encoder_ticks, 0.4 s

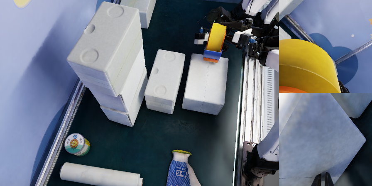R joints 14 80 15 19 -49 10, 217 -119 57, 25 84 -48, 52 -53 -66, 4. L joints -83 111 70 43 -79 -52, 207 -121 262, 100 -10 -1, -5 -59 80, 34. Camera 304 477 896, 19 -40 -90, -96 -25 -10
2212,2953,2219,2262,1492,2164,4,1099,3310,2850,2533,1151,1456,34

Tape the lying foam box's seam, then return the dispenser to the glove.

2193,2947,2219,2239,1478,2142,4,1111,3170,2829,2314,1184,1406,20
